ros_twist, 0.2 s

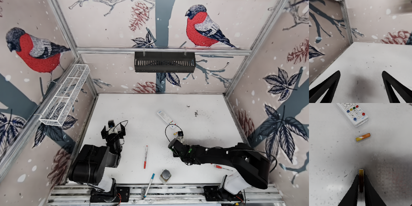R 251 -91 21, 59 1 -80, 4 -100 2, 10. L 358 335 111, 94 30 -17, 29 -95 -7, 91. Camera -99 85 884, 64 -2 -76, -1 -100 2

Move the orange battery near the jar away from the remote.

right_twist: {linear: {x: -0.001, y: -0.001, z: -0.009}, angular: {x: 0.00, y: 0.00, z: 0.00}}
right_gripper: {position: 0.005}
left_twist: {linear: {x: 0.000, y: 0.000, z: 0.000}, angular: {x: 0.00, y: 0.00, z: 0.00}}
left_gripper: {position: 0.091}
